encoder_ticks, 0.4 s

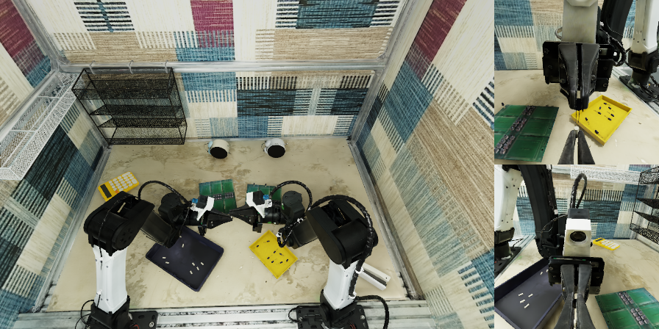R joints 24 105 30 76 -62 -1, 276 -27 155, 8 100 2, 100 -8 3, 4. L joints -26 120 39 81 69 0, 279 -5 112, -8 -100 0, -100 8 1, 3. Camera -127 -61 884, 63 -1 -77, -3 -100 -1
2320,3242,2394,2915,1338,2037,4,1747,3411,2496,2965,2830,2045,3

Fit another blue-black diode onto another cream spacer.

2318,3286,2393,2910,1337,2035,1,1747,3411,2496,2964,2830,2045,0
